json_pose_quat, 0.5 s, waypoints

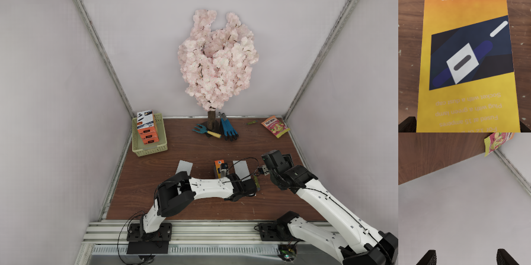R 244 -336 227, 62 -62 -49, 76 29 59, 59. L 214 -44 63, 58 13 -81, 11 -99 -7, 87. Camera -120 59 887, 64 2 -77, 0 -100 -2
{"right": {"position": [0.244, -0.336, 0.227], "rotation": [0.505, 0.596, 0.625, -0.013], "gripper": 0.059}, "left": {"position": [0.214, -0.044, 0.063], "rotation": [0.053, -0.949, -0.043, -0.307], "gripper": 0.087}}

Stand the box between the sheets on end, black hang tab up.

{"right": {"gripper": 0.060}, "left": {"position": [0.219, -0.047, 0.079], "rotation": [0.033, -0.940, -0.060, -0.335], "gripper": 0.084}}
